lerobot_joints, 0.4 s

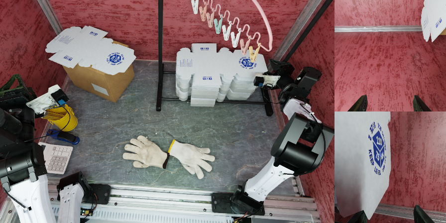R joints -26 107 73 21 -43 -96, 523 -431 236, 94 29 -20, 19 4 98, 53. L joints 28 33 53 -20 6 90, 229 403 411, 93 37 1, 0 1 -100, 54. Camera -88 -23 853, 50 2 -86, 6 -100 1
{"right_j1.pos": -26.4, "right_j2.pos": 107.5, "right_j3.pos": 72.8, "right_j4.pos": 21.3, "right_j5.pos": -43.0, "right_j6.pos": -96.0, "right_grip.pos": 53, "left_j1.pos": 28.2, "left_j2.pos": 33.1, "left_j3.pos": 53.4, "left_j4.pos": -19.8, "left_j5.pos": 5.8, "left_j6.pos": 90.1, "left_grip.pos": 55}

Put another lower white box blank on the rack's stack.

{"right_j1.pos": -25.1, "right_j2.pos": 109.9, "right_j3.pos": 92.4, "right_j4.pos": -19.4, "right_j5.pos": -38.4, "right_j6.pos": -105.7, "right_grip.pos": 54, "left_j1.pos": 28.2, "left_j2.pos": 33.1, "left_j3.pos": 53.4, "left_j4.pos": -19.8, "left_j5.pos": 5.8, "left_j6.pos": 90.1, "left_grip.pos": 55}
